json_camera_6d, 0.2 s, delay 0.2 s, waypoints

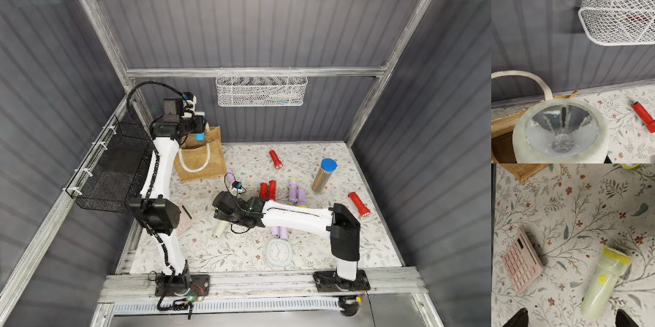R -85 189 804, -43 13 89, 88 28 38, 61. L -192 -175 839, 25 -32 92, 97 7 -24, 40. Camera 903, -1 -62 -78
{"right": {"position": [-0.085, 0.189, 0.804], "rotation": [0.200, -0.952, 0.230, 0.881, 0.278, 0.384], "gripper": 0.061}, "left": {"position": [-0.192, -0.175, 0.839], "rotation": [-0.012, -0.946, -0.323, 0.969, 0.068, -0.237], "gripper": 0.040}}

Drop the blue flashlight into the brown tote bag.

{"right": {"position": [-0.090, 0.227, 0.814], "rotation": [0.277, -0.868, 0.412, 0.928, 0.353, 0.120], "gripper": 0.062}, "left": {"position": [-0.253, -0.174, 0.883], "rotation": [-0.021, -0.950, -0.313, 0.997, 0.005, -0.081], "gripper": 0.000}}
